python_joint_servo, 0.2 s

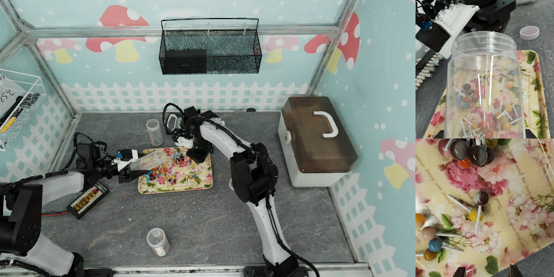R joints 31 131 116 -67 -1 -32, 412 -62 76, 11 7 -99, 88 -48 6, 29. L joints -5 92 42 11 59 51, 347 133 138, 33 -88 -33, -93 -26 -26, 55. Camera -123 -80 864, 63 -2 -78, -2 -100 1
right.servo_j([0.540, 2.292, 2.022, -1.167, -0.012, -0.557])
right.gripper.move(0.029)
left.servo_j([-0.082, 1.608, 0.735, 0.192, 1.036, 0.890])
left.gripper.move(0.055)

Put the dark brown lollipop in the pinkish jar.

right.servo_j([0.561, 2.382, 2.153, -1.211, -0.013, -0.424])
right.gripper.move(0.028)
left.servo_j([-0.087, 1.690, 0.652, 0.581, 1.126, 0.691])
left.gripper.move(0.015)
